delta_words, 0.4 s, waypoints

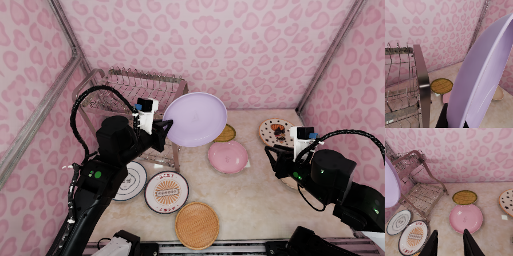R 235 515 338, -39 32 86, 91 29 30, 29. L -79 464 403, 61 19 77, 79 -18 -58, 9. Camera 895, -1 77 64, 100 1 0

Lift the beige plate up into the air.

R right 66 down 92 near 2 tipnear 16 cw 27 tipleft 19 open 1 L left 105 up 87 near 10 tipaway 3 ccw 22 tipleft 4 close 9
